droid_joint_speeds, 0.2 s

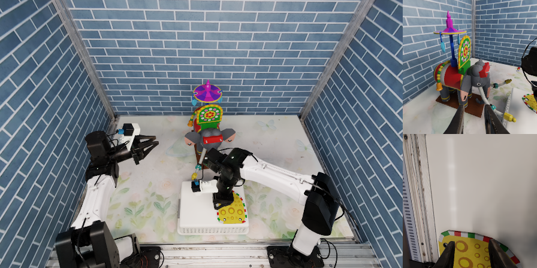R joints 52 102 85 -71 -18 -37, 165 -9 129, -22 23 -95, 97 1 -23, 40. L joints 16 71 48 11 75 11, 327 227 301, 49 -87 -6, -87 -49 0, 25. Camera -123 63 882, 64 -2 -77, -1 -100 1

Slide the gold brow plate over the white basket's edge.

[0.00, 0.01, -0.36, 0.44, -0.08, 0.07, 0.57, 0.01, -0.01, 0.00, 0.01, 0.01, -0.01, 0.73]
